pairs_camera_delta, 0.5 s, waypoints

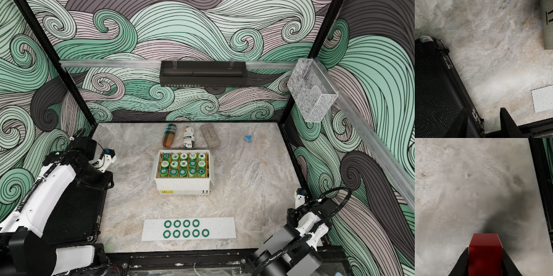R 363 329 821, 9 26 96, 99 12 -12, 29. L -390 179 761, 3 48 87, 97 19 -14, 34. Camera 865, 2 -65 -76

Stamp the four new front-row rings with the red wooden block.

R: position x=-49 y=-56 z=-41 rotation rx=+1.5 ry=+4.4 rz=+5.6 grip=-11 | L: position x=+0 y=+0 z=+0 grip=+1
